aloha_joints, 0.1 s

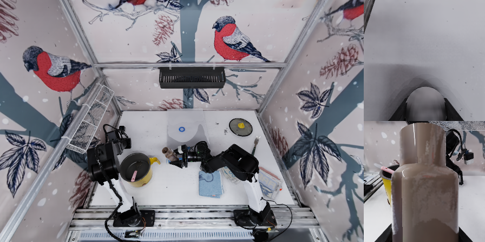R joints 42 126 55 69 -49 -2, 280 121 112, -3 100 -2, 100 3 -2, 58. L joints 23 114 58 7 14 14, 450 444 18, 68 3 -73, 5 -100 1, 42. Camera -98 64 897, 64 0 -77, -1 -100 0
[0.397, 1.982, 1.020, 0.122, 0.250, 0.245, 0.46, 0.738, 2.198, 0.956, 1.201, -0.854, -0.026, 0.64]

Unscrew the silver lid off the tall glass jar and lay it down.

[0.397, 1.985, 1.012, 0.153, 0.268, 0.252, 0.00, 0.738, 2.198, 0.956, 1.202, -0.854, -0.026, 0.19]
